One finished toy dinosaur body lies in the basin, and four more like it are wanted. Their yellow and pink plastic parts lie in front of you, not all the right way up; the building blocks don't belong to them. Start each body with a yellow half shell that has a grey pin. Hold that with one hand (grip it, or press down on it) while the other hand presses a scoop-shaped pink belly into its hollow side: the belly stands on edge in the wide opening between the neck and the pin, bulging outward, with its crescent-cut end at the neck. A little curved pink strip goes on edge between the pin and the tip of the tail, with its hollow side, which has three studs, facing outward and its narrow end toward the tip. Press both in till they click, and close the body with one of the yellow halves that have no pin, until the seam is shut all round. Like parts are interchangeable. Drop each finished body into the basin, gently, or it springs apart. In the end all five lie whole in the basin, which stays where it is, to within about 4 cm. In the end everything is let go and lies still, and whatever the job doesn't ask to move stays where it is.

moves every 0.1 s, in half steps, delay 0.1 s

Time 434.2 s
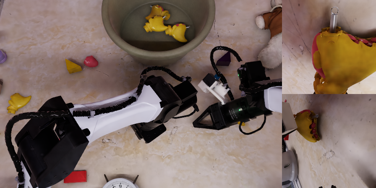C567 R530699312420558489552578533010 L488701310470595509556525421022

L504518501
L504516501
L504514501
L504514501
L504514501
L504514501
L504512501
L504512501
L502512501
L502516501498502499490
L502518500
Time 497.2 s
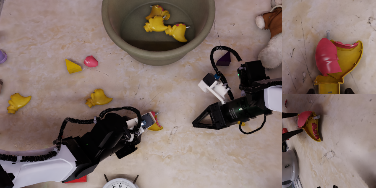C567 R530699312419558488552579533014 L488703311548572549547526416035

L445494469481494523500
L449496478479492524500
L451492487479488522500
L447488493477486522500
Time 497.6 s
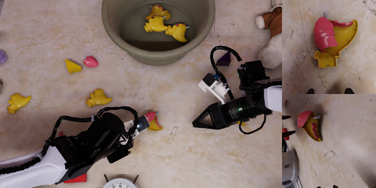C567 R530699312419558488552579533014 L482701307541580544545524414035

L439488497475484523500
L436490500471482524500
L434490498469482522500
L432492499467482523500
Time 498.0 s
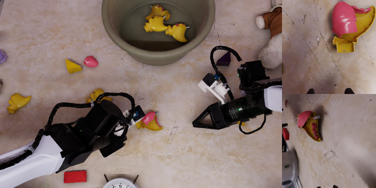C567 R530699312419558488552579533014 L476697309529587539550521416035

L431496495463482524500
L429500495457484525500
L425502496453482524500
L423500497450482523500
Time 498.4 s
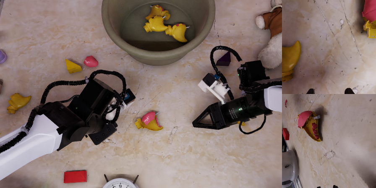C567 R530699312419558488552579533014 L467694314516594529558515420035

L422500495448480521500
L431502513452480516500
L440504532458480513500
L450522546465480509500
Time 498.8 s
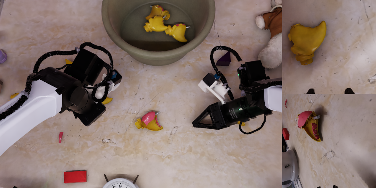C567 R530699312419558488552579533014 L457693322505599512567506426035

L456538554472482505500
L469542518476488502500
L483536488478496501500
L495518472484500500500
